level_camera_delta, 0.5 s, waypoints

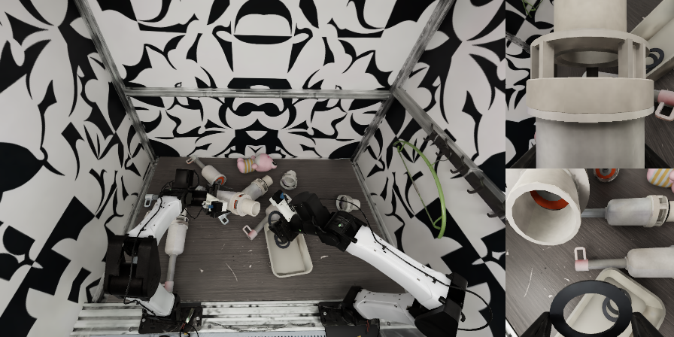R 112 670 339, -49 75 44, 70 4 71, 64. L -66 697 437, 91 36 18, -13 69 -71, 71. Camera 900, 3 76 65, 100 -4 0

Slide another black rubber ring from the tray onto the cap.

R452459514517481516494 L500500500500500500486
